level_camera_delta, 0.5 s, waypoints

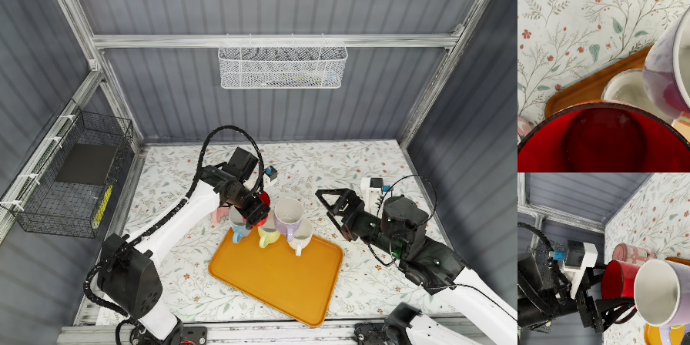R 163 576 362, -65 29 70, 42 91 1, 97. L -17 697 437, 34 89 29, 62 2 -78, 89. Camera 882, -1 78 63, 100 1 0

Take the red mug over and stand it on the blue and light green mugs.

R500500500500500500500 L499504502500500501459
